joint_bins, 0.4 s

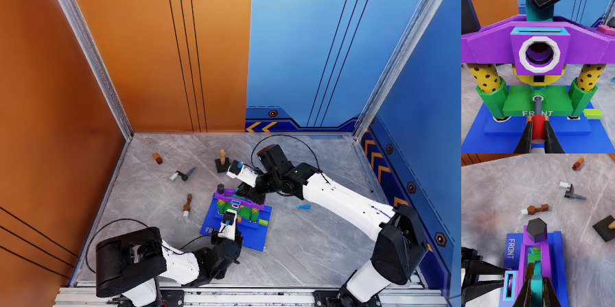R joints 40 94 77 -33 -24 -24, 288 27 196, 20 69 -70, 96 -28 0, 10. L joints -69 91 19 47 -50 -20, 232 48 92, 93 -27 -26, -28 -96 1, 14. Camera -135 49 872, 66 1 -75, 1 -100 -1

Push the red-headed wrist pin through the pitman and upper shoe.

128 128 128 128 128 128 0 136 132 133 130 136 135 0
